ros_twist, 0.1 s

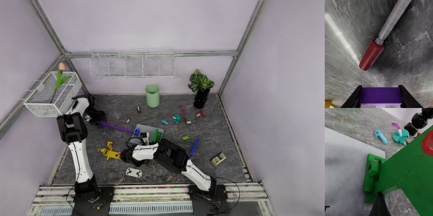R 278 -15 37, 77 -47 -43, -23 -84 50, 0. L 432 361 32, -9 -24 -97, 96 -27 -2, 50. Camera -117 -55 878, 63 -1 -77, -2 -100 0

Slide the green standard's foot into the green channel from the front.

right_twist: {linear: {x: 0.027, y: -0.005, z: 0.001}, angular: {x: 0.00, y: 0.00, z: 0.00}}
right_gripper: {position: 0.000}
left_twist: {linear: {x: 0.000, y: 0.000, z: 0.000}, angular: {x: 0.00, y: 0.00, z: 0.00}}
left_gripper: {position: 0.039}
